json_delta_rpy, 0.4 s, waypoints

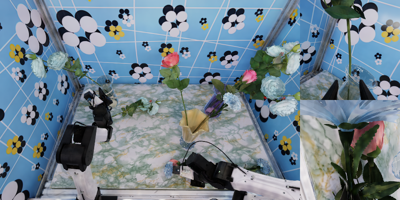R 147 -118 47, 34 28 -90, 94 -15 31, 1. L 491 343 234, 91 38 19, 28 -87 40, 33. Camera -114 67 888, 64 0 -77, 1 -100 0

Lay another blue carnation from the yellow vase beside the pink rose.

{"right": {"position": {"x": 1.7, "y": 12.0, "z": -17.9}, "rotation": {"roll": 3.0, "pitch": -1.8, "yaw": 1.7}, "grip": 0.28}, "left": {"position": {"x": -0.8, "y": 0.2, "z": 7.2}, "rotation": {"roll": 0.3, "pitch": -1.7, "yaw": -1.4}, "grip": 0.37}}
